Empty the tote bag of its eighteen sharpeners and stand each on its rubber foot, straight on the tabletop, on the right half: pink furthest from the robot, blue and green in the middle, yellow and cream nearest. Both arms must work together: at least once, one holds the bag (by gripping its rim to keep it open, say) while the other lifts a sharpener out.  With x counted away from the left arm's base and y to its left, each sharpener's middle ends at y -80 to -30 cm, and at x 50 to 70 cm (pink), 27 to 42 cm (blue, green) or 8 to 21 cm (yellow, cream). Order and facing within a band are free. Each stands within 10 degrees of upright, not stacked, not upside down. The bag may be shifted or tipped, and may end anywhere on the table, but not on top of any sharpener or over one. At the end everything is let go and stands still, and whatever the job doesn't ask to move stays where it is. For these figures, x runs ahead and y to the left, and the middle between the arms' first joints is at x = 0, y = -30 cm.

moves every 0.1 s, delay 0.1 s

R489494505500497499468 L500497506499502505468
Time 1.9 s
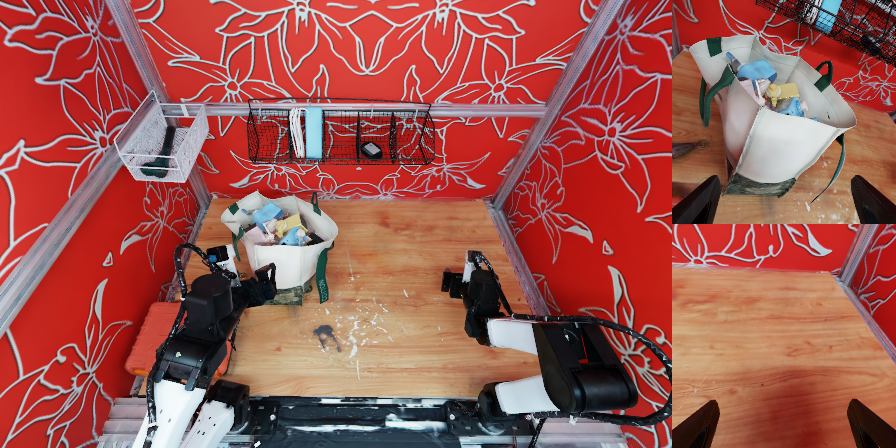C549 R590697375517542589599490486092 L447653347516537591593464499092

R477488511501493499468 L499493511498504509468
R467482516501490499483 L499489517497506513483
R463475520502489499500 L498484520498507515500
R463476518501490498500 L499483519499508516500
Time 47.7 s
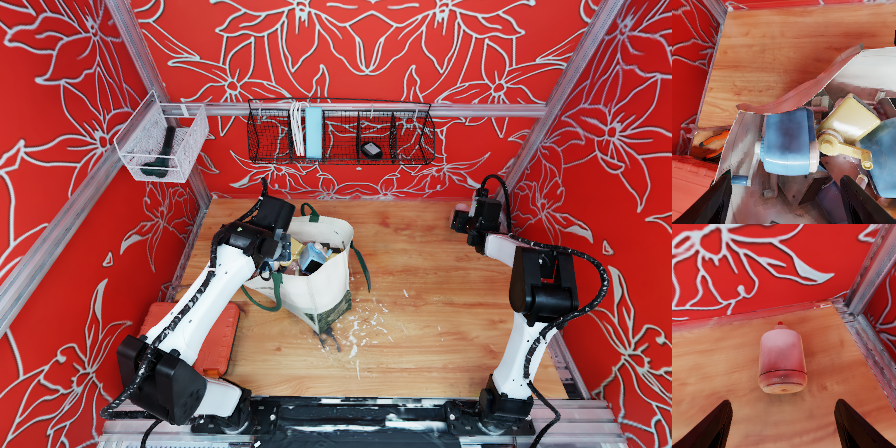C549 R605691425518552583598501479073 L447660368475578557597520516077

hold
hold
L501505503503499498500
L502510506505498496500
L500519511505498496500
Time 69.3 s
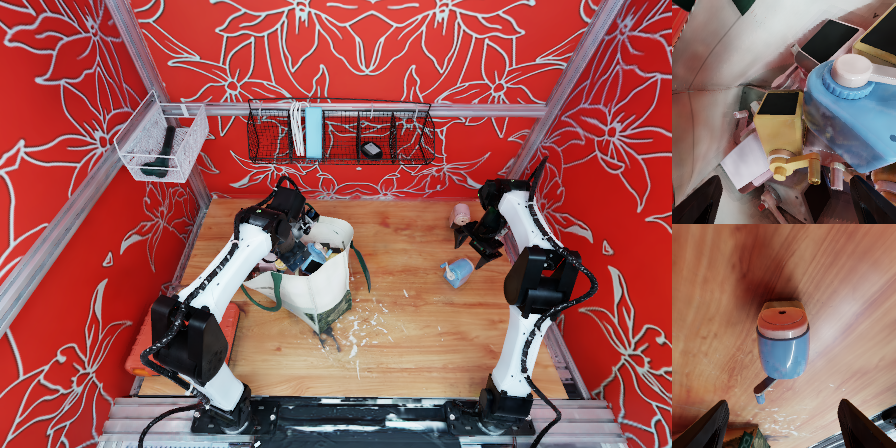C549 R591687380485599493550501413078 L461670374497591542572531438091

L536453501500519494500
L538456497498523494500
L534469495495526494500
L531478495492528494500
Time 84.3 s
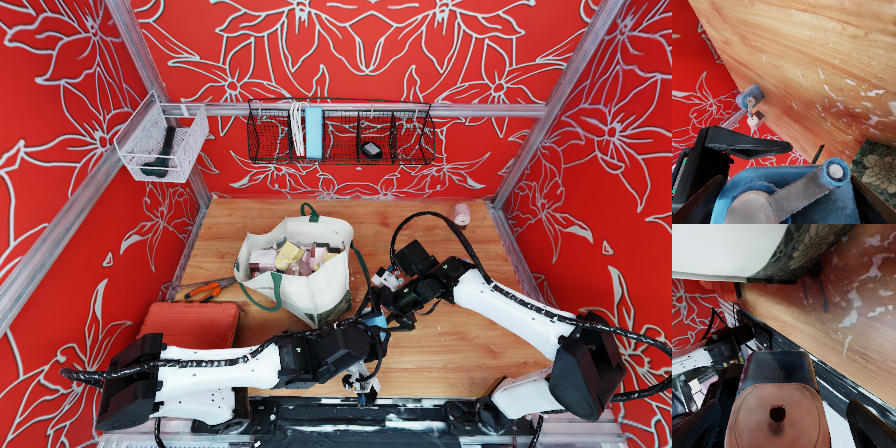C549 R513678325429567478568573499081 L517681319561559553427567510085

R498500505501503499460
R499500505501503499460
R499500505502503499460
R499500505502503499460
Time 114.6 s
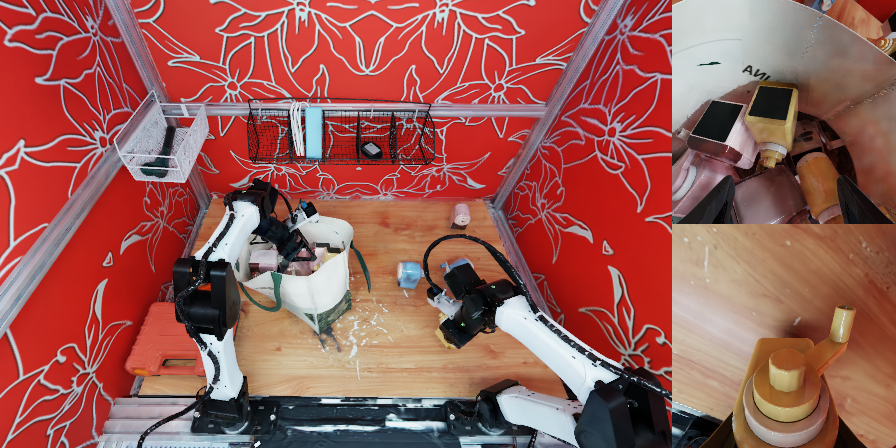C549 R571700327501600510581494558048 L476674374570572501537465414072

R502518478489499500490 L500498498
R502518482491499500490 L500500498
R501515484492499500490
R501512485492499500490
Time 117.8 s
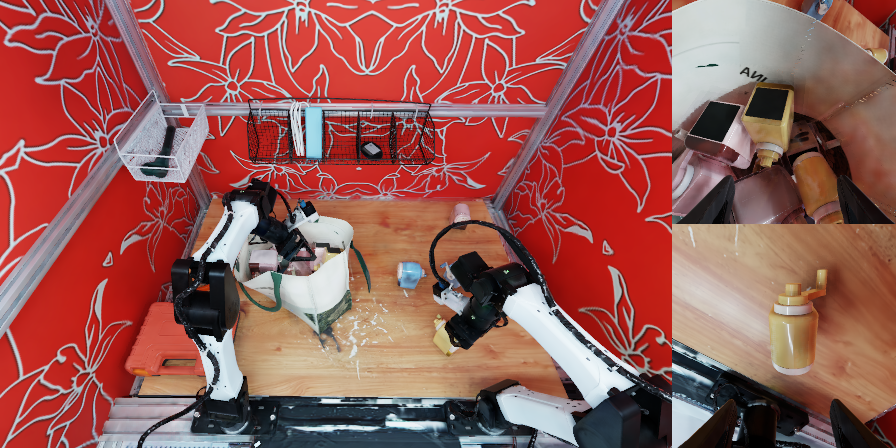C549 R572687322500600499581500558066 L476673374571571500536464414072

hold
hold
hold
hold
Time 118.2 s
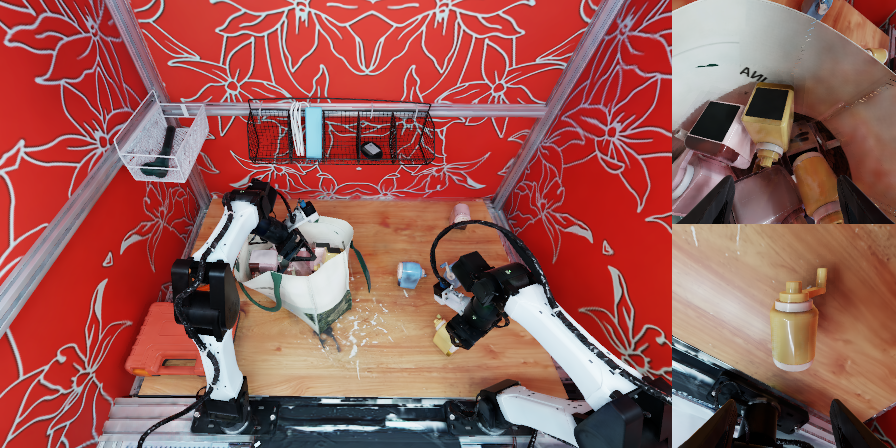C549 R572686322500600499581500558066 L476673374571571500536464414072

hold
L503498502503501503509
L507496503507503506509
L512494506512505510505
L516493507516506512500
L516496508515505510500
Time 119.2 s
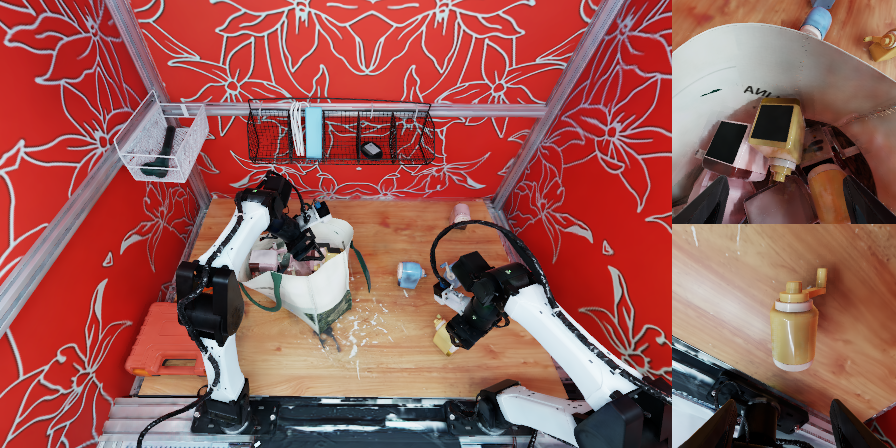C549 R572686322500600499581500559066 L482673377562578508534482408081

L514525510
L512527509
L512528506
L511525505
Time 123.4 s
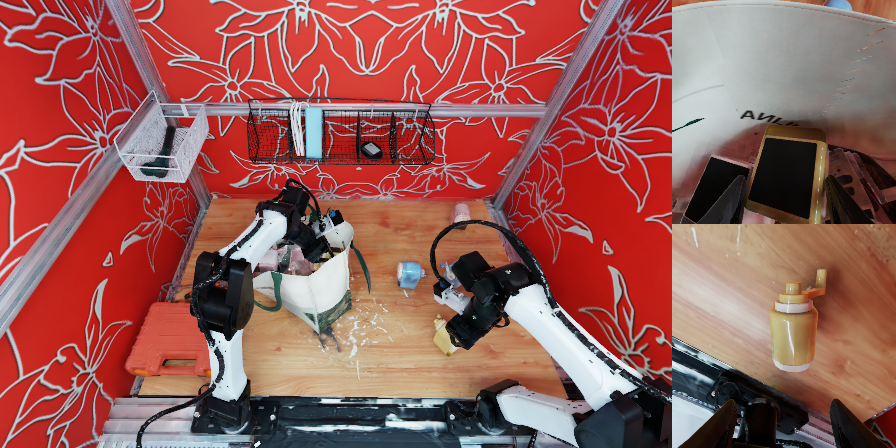C549 R572686322500600499581500559066 L490685381562578509534484407055

L484476498
L490479498
L492481498
L494484499
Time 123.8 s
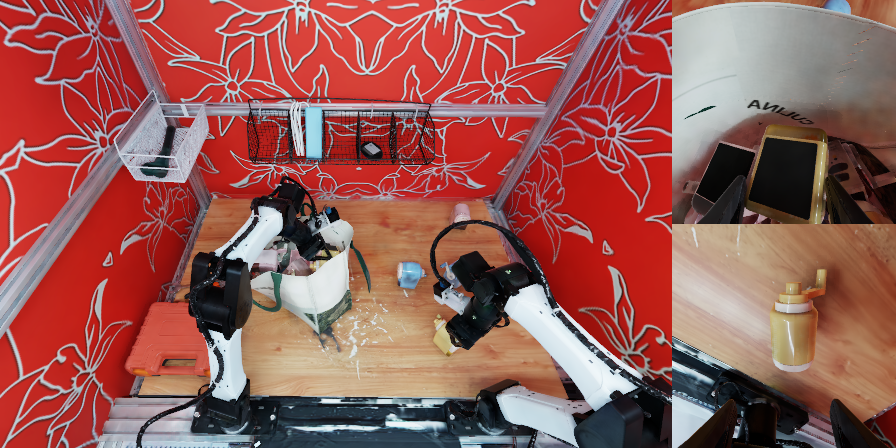C549 R572686322500600499581500559066 L487682381561579508534483408055

L494484499
L494485500
L494485500
L495486500
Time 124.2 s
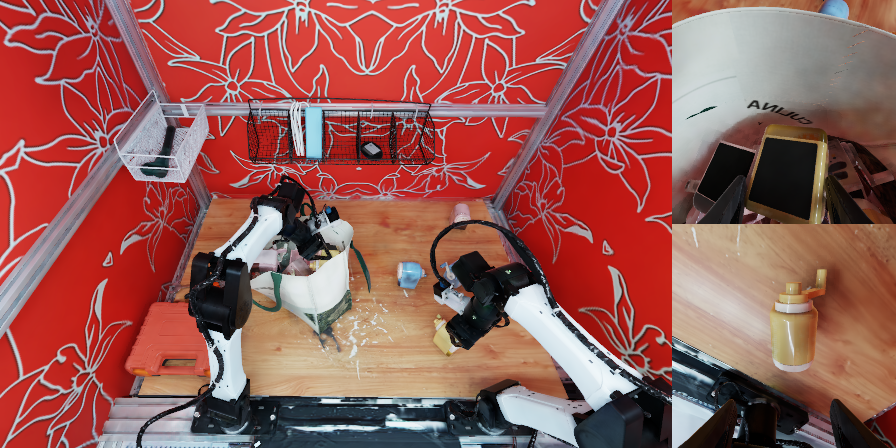C549 R572686322500600499581500559066 L487681381561579508534483407055

L496490499
L500493497
L502494498
L503494499
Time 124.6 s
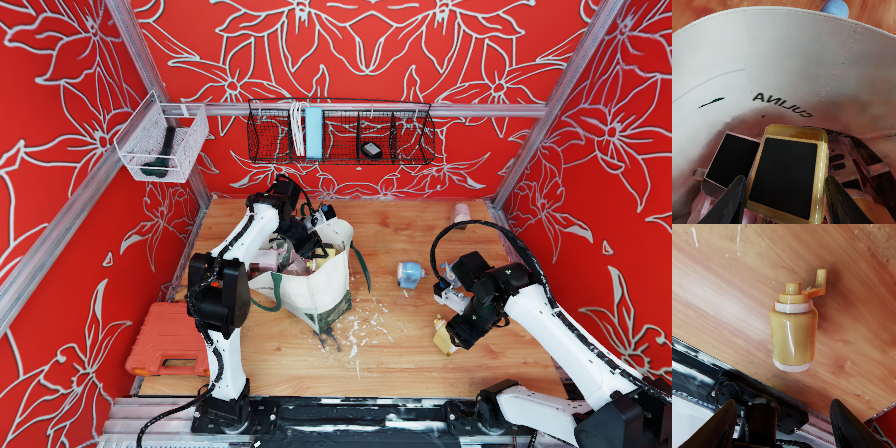C549 R572686322500600499581500559066 L485680381561579507534482408055

L504495500
L504497501
L503499502
L502500502
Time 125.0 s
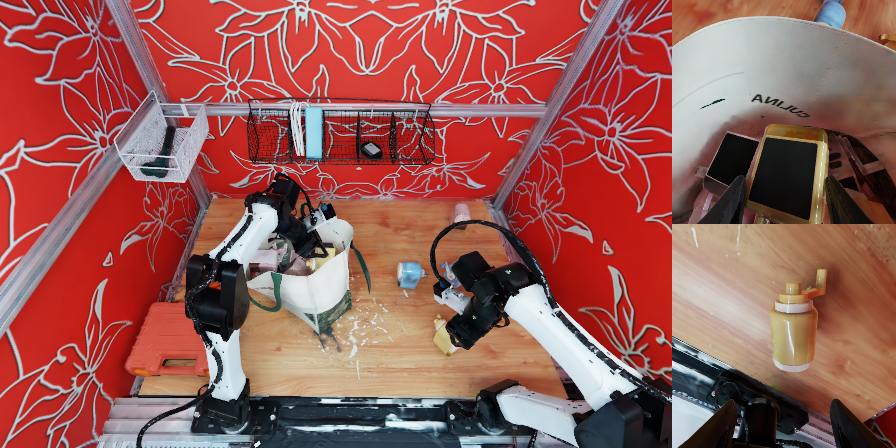C549 R572686322500600499581500559066 L485679380561579508534483408055

L501500502
L501500502
L501500502
L501500502
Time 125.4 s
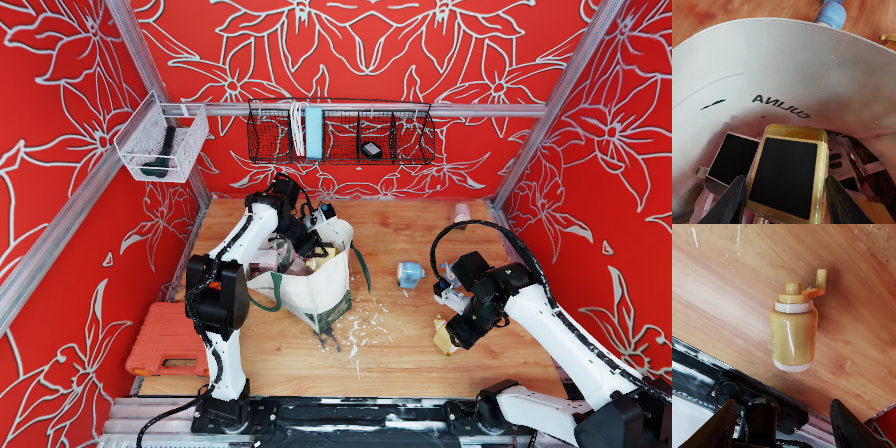C549 R572686322500600499581500559066 L485679381561579508534483408055

hold
hold
hold
hold
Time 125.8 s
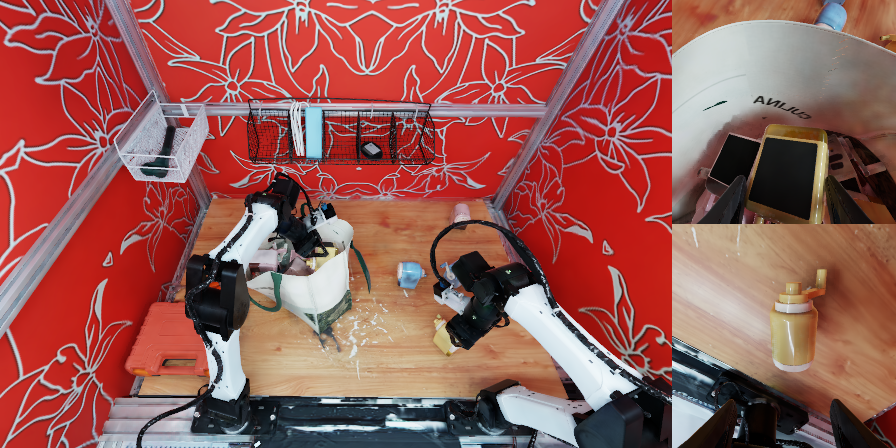C549 R572686322500600499581500559066 L485678381561578509534484407055

hold
hold
R488496498503502503513 L498491499500497498490
R475492496506504507513 L496480499500494496490
R463488494508507511507 L493466498500490494490
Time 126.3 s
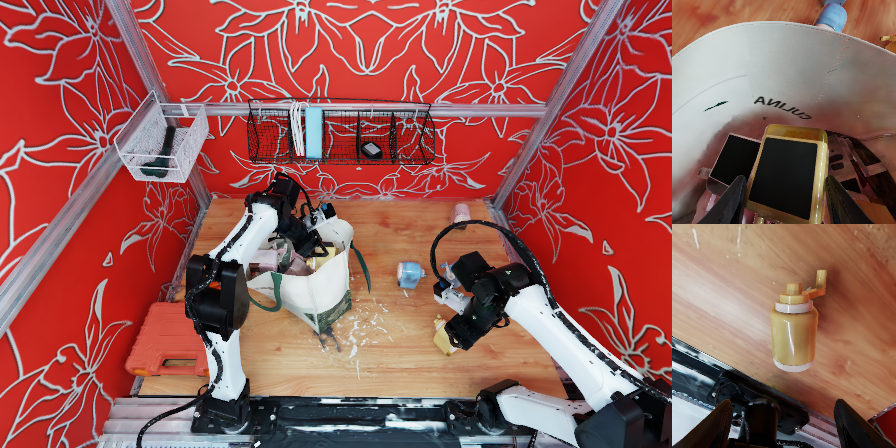C549 R570686321499600501581500559075 L485678381562578509535484408055

R458485495509512515500 L491455497500487492490
R467488498507513513500 L490460497500488493490
R469488501506515514500 L490459495499487492490
R469487502506515515500 L491460493497486491490
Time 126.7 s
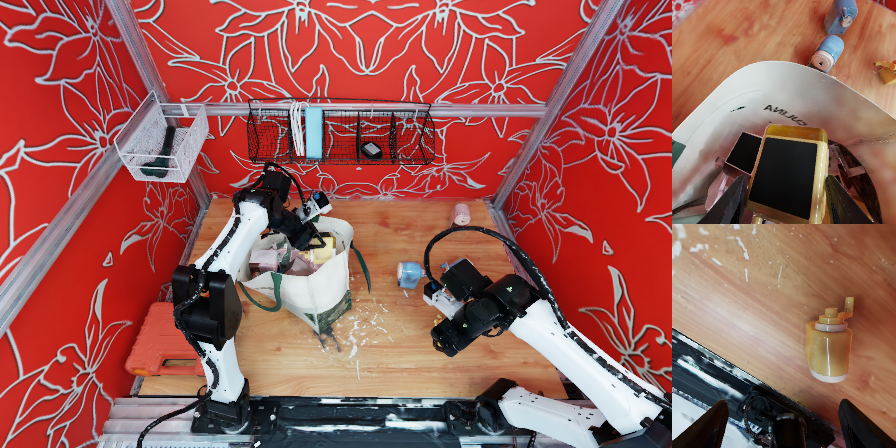C549 R560682319488599510583505555079 L483666381565574518543484411055

R471488503506513514500 L492466493496487492490
R471486505506514516500 L491462492496487491490
R471485506506515517500 L491458491495486489490
R473487506505513516500 L491461491495487489490
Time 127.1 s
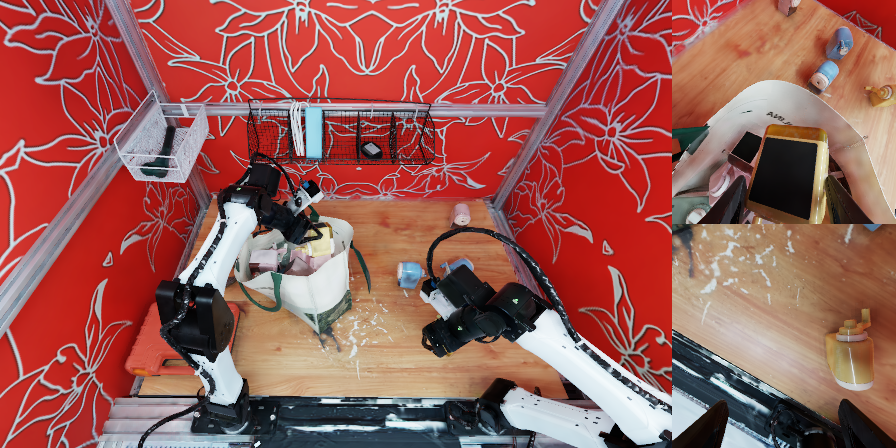C549 R552678318477596517587513547079 L480655379568569526552480417055

R471485507505513517500 L492459488495486487490
R470484509504514518500 L493457487493485486490
R474487508503512516500 L495466489493488487490
R472484510504513518500 L497467489492488485490
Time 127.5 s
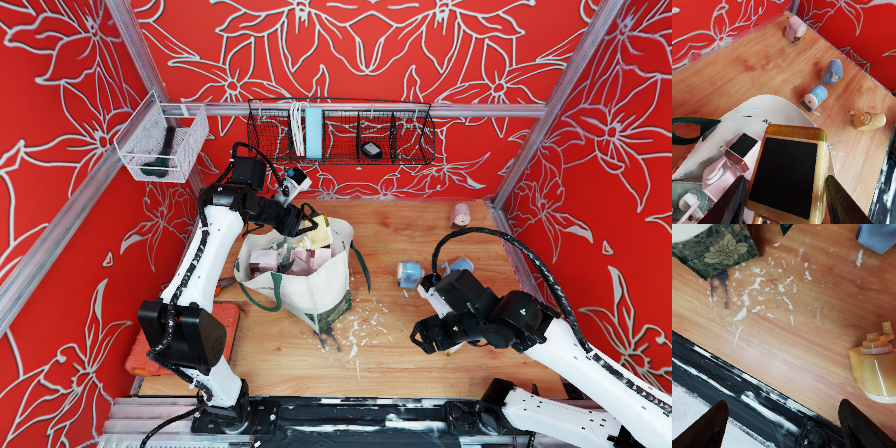C549 R544673319465590525589524539079 L478643376571562533560471425055

R470482511504514520500 L499468489489488483490
R467479511504515523500 L503471488486489481490
R467478514504516524500 L507474489485490479490
R468477515503516525500 L511482489484493479490
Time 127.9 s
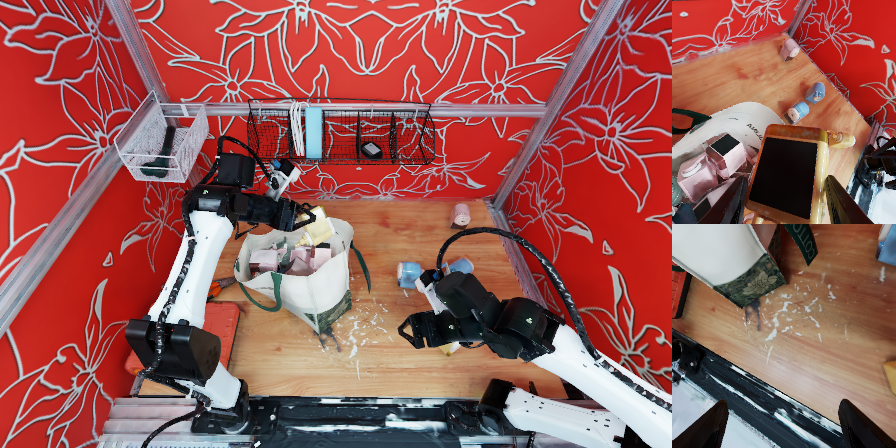C549 R536667319451581531586540532079 L477633372576554536562455436055

R469475517504516526500 L513490489482495479490
R470473518504516526500 L516500486480498480490
R471471518504515527500 L518505484479500481490
R472469519504515528500 L518509478479502482490
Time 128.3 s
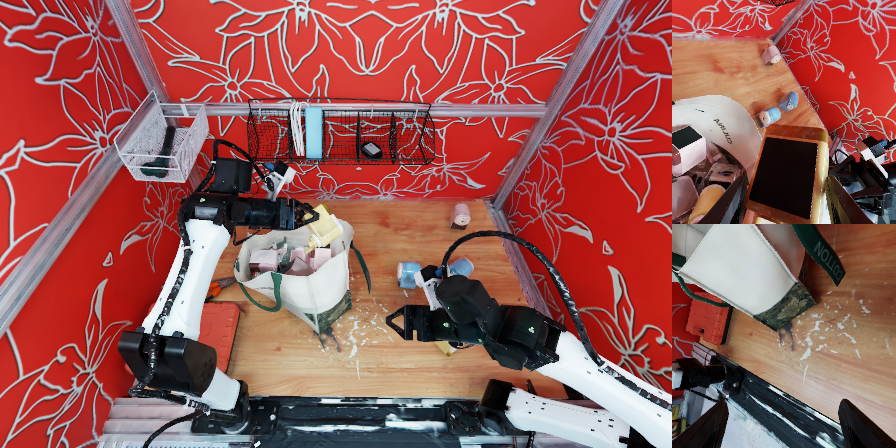C549 R528661321438568539578558523079 L481631367584545531555433450055

R474469519503515528500 L519509473480504482490
R476468518503514528500 L518510466481505483490
R478468517503513527500 L515509464483505484490
R483474515503511523500 L511506472487505487490
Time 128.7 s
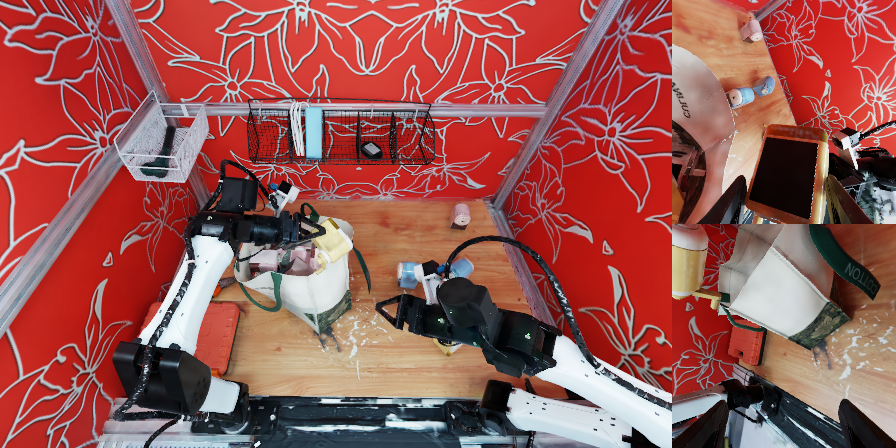C549 R521654324429552547565575515079 L485636357591537520542416466055

R485475514503510522500 L509504476490504489490
R487476514504510521500 L507504480492504491490
R488477512504509521500 L507507480492504492490
R492481511503508516500 L505504487494503494490
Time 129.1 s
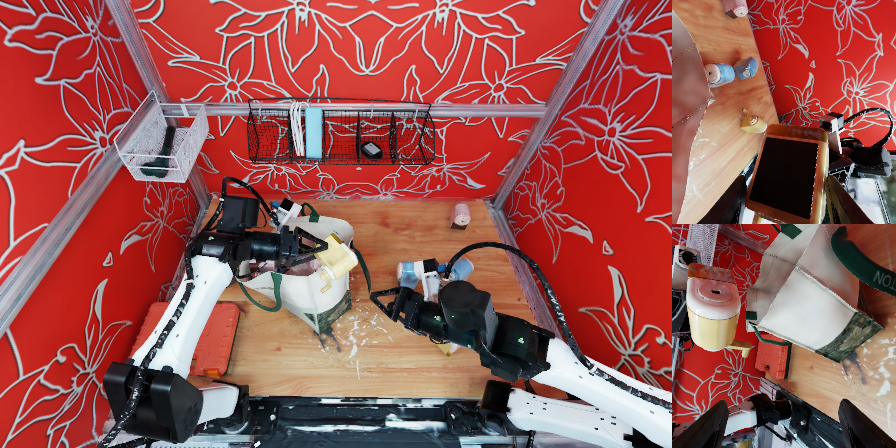C549 R517649326424539552552585512079 L487638348595530513532409475055

R493480511503508517500 L504502495497502496490
R493480510503508518500 L503501500499502498490
R493482509503507518500 L503503501
R495484508503507516500 L502503500
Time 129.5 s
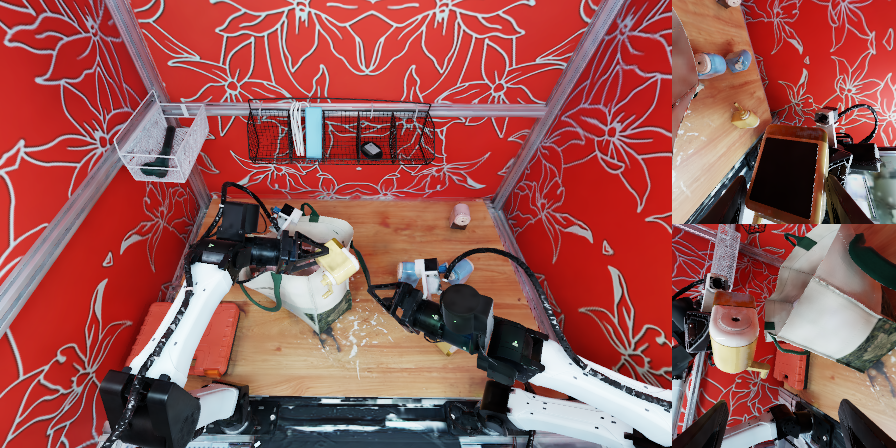C549 R515646328422528556541591511079 L488638346596527511529407477055

R496482509503507518500 L502504501
R496482508504507520500 L502504501
R497482508504508521500 L502504502
R498482507504508522500 L501504502
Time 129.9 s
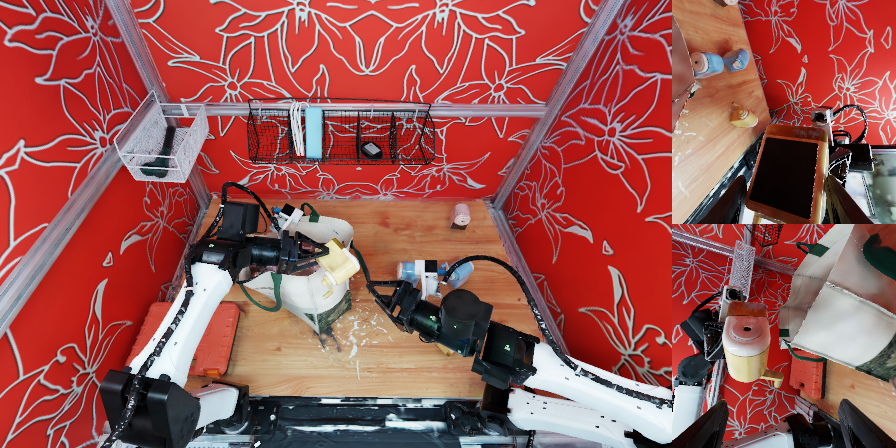C549 R513644329421518559530595511079 L488638346596526510528407477055

R500480507504508522500 L500504502
R501483507503507518500 L500503501
R502486506502506513500
R502489505502504509500
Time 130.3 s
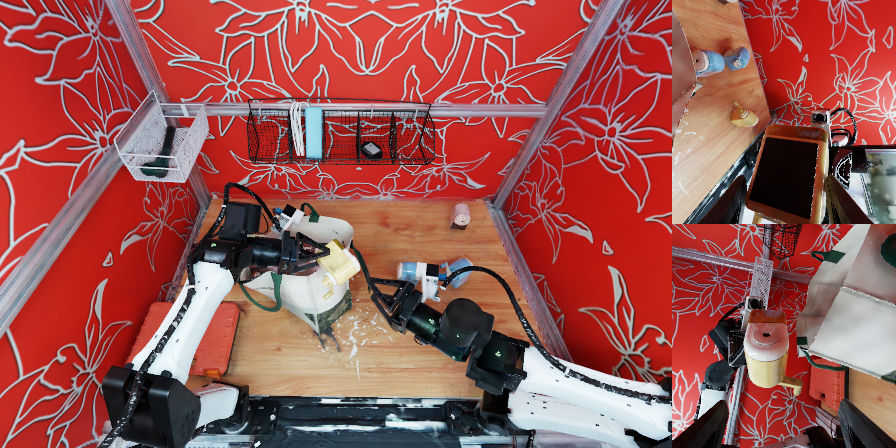C549 R512641329422505563516598512079 L488639346596526510528407478055

R501495504501503506500
R501498503501503504500
R501500503500503503500
R501501503500502502500
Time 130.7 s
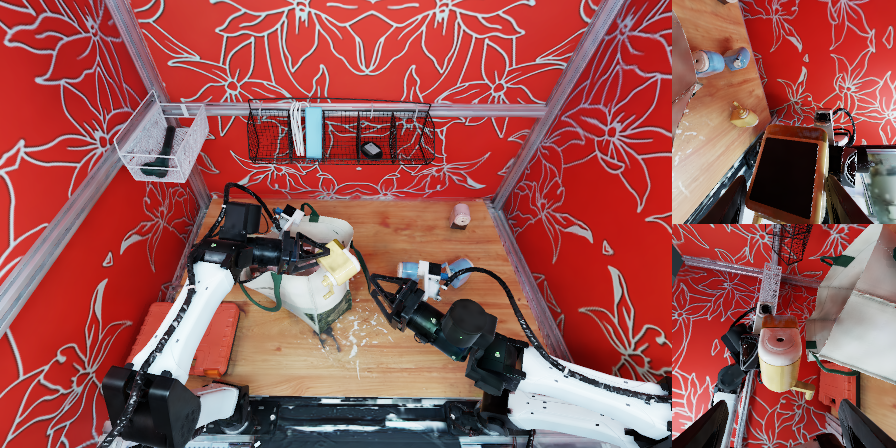C549 R513639330423501564512598513079 L488639346596526510528407478055

hold
hold
hold
hold
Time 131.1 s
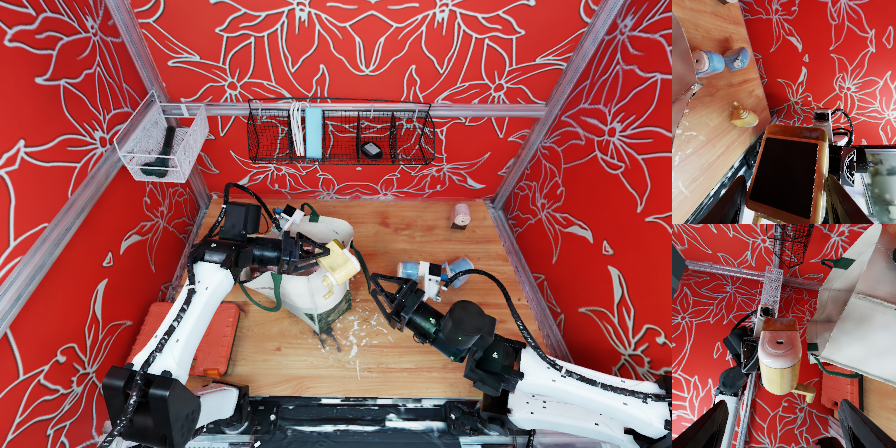C549 R513639330424499565510599513079 L488639346596526510528407478055

hold
hold
R492500506501501501500
R484499513501501502500
R475496521502502503500
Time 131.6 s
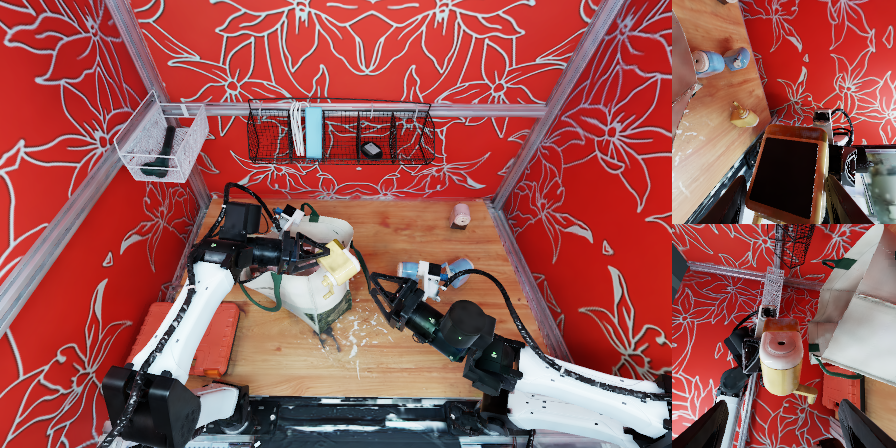C549 R512639331424499565510599513079 L488639346596526510528407477055

R471490526502502504500
R471479527503501506500
R474468525505500508500
R478469520505499508500 L503499494
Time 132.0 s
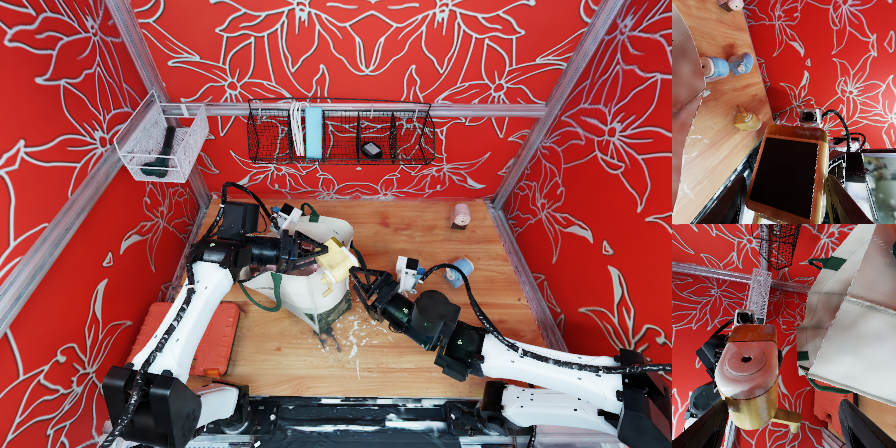C549 R502644339427502568513599511079 L488639348596527512529407477055

R482479515503498505500 L502498495
R489483507503497504500 L499500498
R494483503502498503500
R496484500502498503460
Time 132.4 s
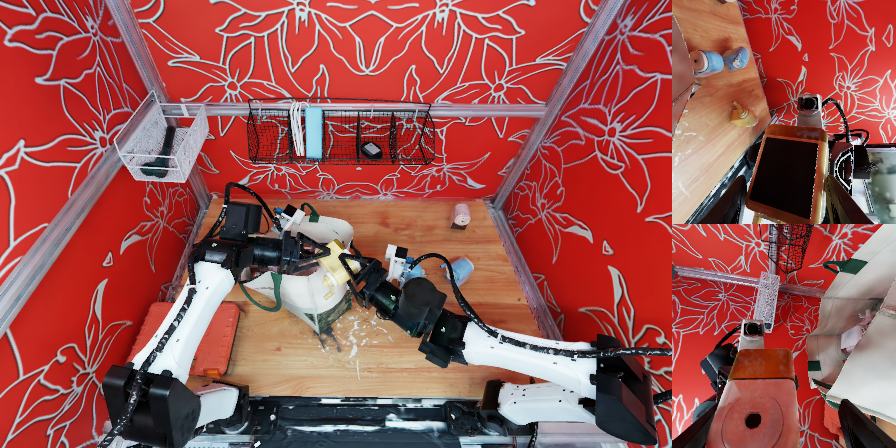C549 R498641344427499568510599512079 L489639346596526509527407477055

R497484500502498503460
R498491500501498501460 L499498501
R499497501500499500460 L499497501
R499497501500499500460 L500497501
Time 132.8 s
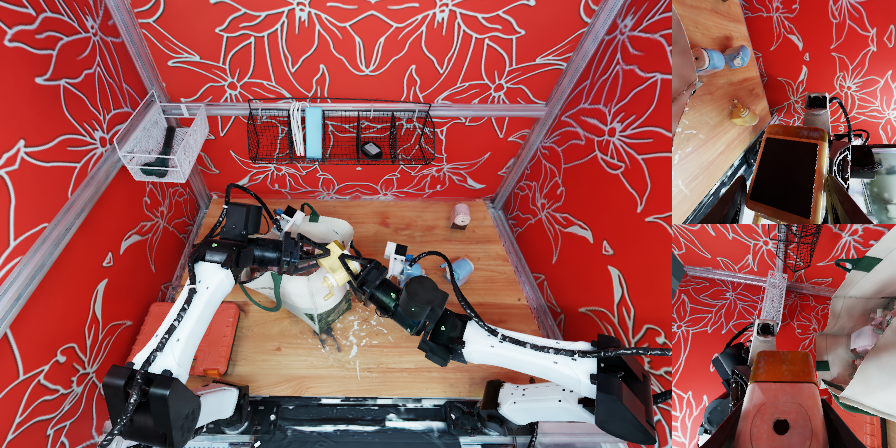C549 R497638344426496567507599514048 L489640346596527509528406478055

R499497501500499500460 L500497501
R499497501 L500497501501499499520
R499497501 L500497501501499500520
R499497500 L500498500501499500518
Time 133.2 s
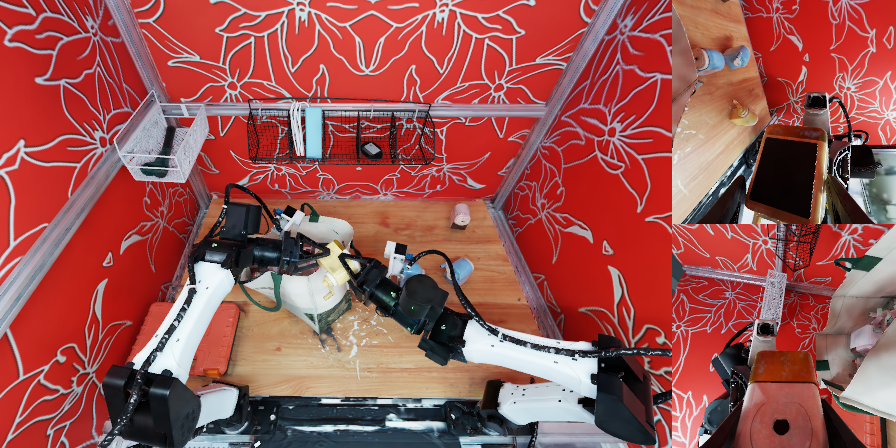C549 R497639344426497567508599513048 L489639346596526509527406478064

R499493499
R500493498 L499501502
R500494498 L499502502
R500494498 L490500501
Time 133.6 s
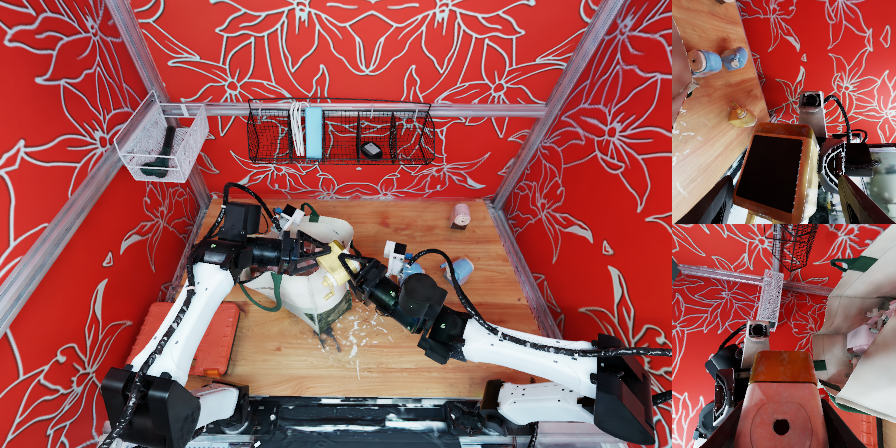C549 R497639344426498567509599513048 L489638346596525509527406477074

R500494499 L482498499
R500494499 L470494498
R500495499 L464494496
R506496499499500497490 L468503504498502506483
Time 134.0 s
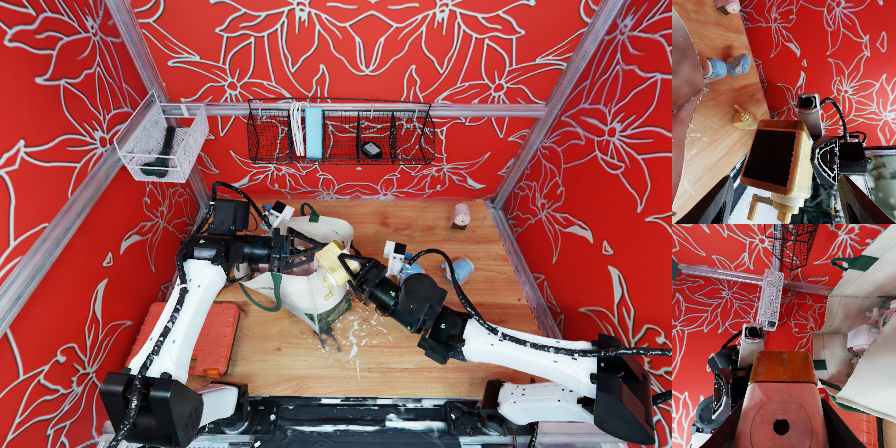C549 R497639344425498567509599513048 L482635347596526513528407475074

R511497499497500492490 L475512509496503511483
R523500501493500486490 L484520516496503517490
R534503503490500481490 L487526523496502522500
R528509502491500483490 L490524516496501518500
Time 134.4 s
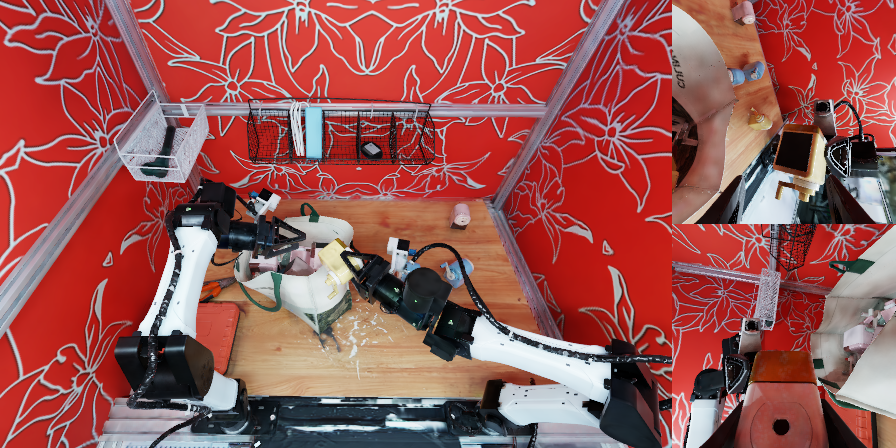C549 R500636345425503566514598511048 L475635354593534514537411474057

R531520501489500480490 L491530515495502519500
R534530500487501477490 L492536514494502521500
R532529501488501479490 L493532512494503518500
R538524501489503480490 L495536508493504519500
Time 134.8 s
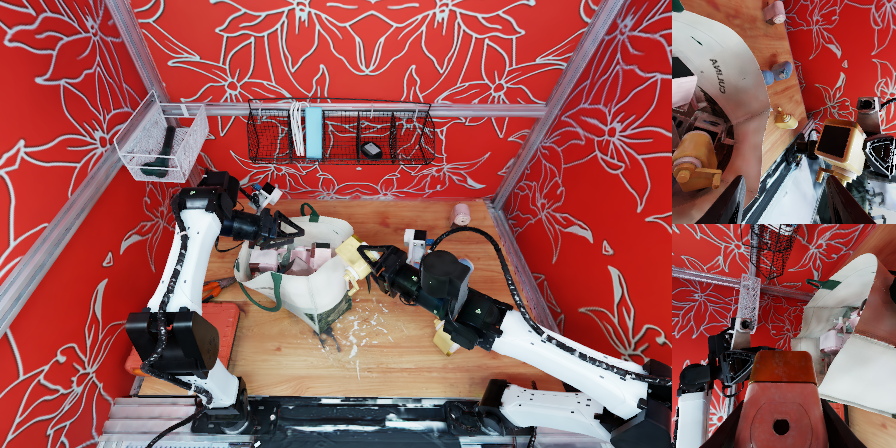C549 R509636347428519567528596502048 L472641361586550514552419473057

R540523500489503480490 L495539503492505519500
R540523501489503481490 L496537501492505519500
R543523502490504481490 L495538498491505519500
R544525501489504481490 L494539496491505520500
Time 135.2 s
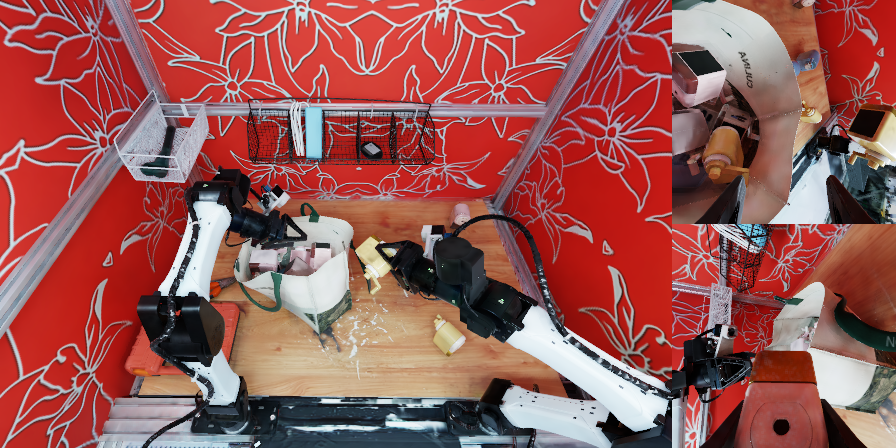C549 R521639350436535568542590493048 L472649364577563509563427474057

R543526500489504482490 L494537494491505519500
R544526499489504482490 L493537493491506519500
R544527498489503482490 L492538492491506520500
R544526498489503482490 L491537492491506520500
